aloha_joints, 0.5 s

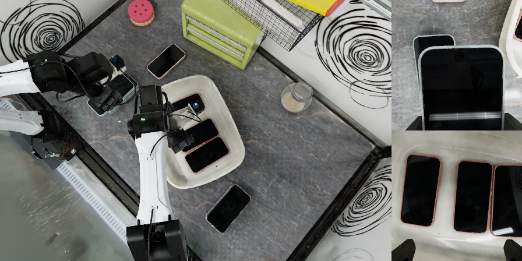R joints 51 109 94 -62 21 64, 303 -27 131, 40 -8 -91, -26 -97 -3, 93. L joints -25 69 55 -61 -5 -25, 229 216 134, 29 -3 -96, -1 -100 3, 74. Camera 187 -200 902, 18 17 -97, 68 -73 0
[-0.431, 1.198, 0.967, -1.061, -0.096, -0.430, 0.79, 0.889, 1.910, 1.632, -1.091, 0.372, 1.114, 0.99]

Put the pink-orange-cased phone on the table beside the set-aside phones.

[-0.312, 1.041, 0.708, -0.929, -0.110, -0.338, 0.66, 0.972, 2.294, 2.151, -1.322, 0.478, 1.326, 1.00]
